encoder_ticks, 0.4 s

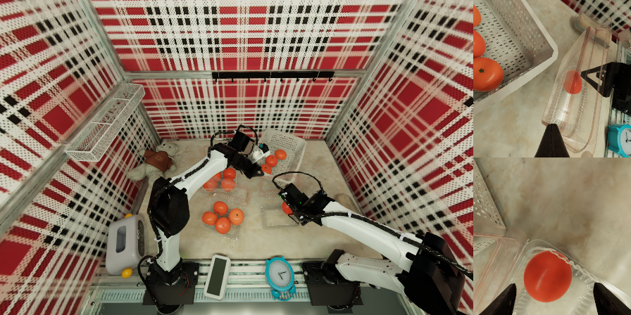R joints 38 73 44 -48 29 96, 236 -219 101, 46 -26 -85, -81 -52 -28, 78. L joints -35 114 101 -45 37 13, 346 -55 199, 0 -73 -68, -86 -35 38, 0. Camera -51 54 796, 64 0 -77, -1 -100 0
2482,2873,2547,1506,2376,3139,78,1652,3343,3199,1536,2465,2196,0

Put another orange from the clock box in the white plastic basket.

2460,2929,2478,1671,2325,3114,77,1652,3343,3199,1536,2465,2196,0
